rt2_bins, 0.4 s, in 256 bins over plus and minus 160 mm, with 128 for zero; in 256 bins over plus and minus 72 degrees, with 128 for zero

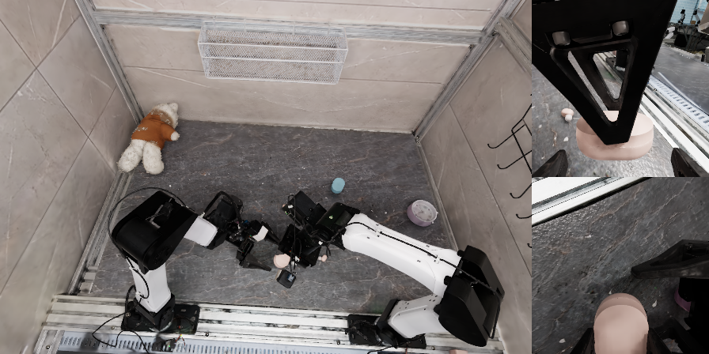R 158 -23 116, -9 40 -91, 42 85 33, 40. L 167 12 91, -42 -90 -9, -91 41 9, 79. Camera -84 40 869, 55 1 -83, 5 -100 3

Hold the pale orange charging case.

0 128 128 128 128 128 128 160 126 120 127 128 128 127 38
